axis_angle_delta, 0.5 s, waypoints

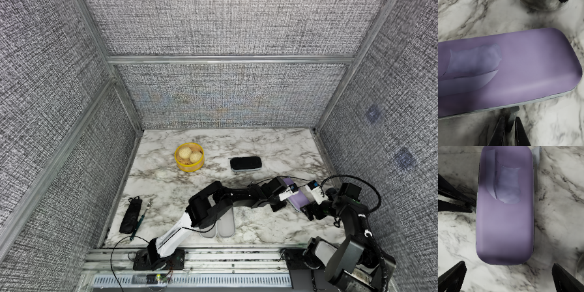R 205 -349 74, 47 24 -85, 43 -90 -2, 91. L 247 -247 27, 19 -68 -71, -96 -27 0, 11. Camera -125 60 905, 63 0 -77, 0 -100 -1

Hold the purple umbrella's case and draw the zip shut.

right position: 0.6 0.4 0.5; rotation: 0.43 -0.89 0.14 3.0; gripper: 9.2
left gripper: 0.9
